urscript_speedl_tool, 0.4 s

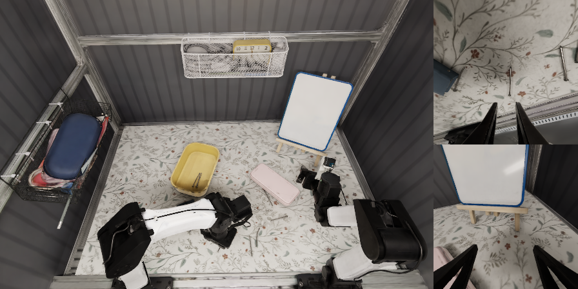R 376 800 495, 18 35 92, 96 13 -23, 90. L -12 829 239, -1 100 -2, 88 0 -48, 28. Camera 890, -2 78 62, 100 2 0

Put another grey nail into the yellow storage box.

speedl(in_tool([0.000, 0.000, 0.000, 0.00, 0.00, 0.00]), a=5) # right
rq_move(0) # right
speedl(in_tool([0.003, -0.002, 0.062, 0.00, 0.00, 0.01]), a=5) # left
rq_move(174) # left
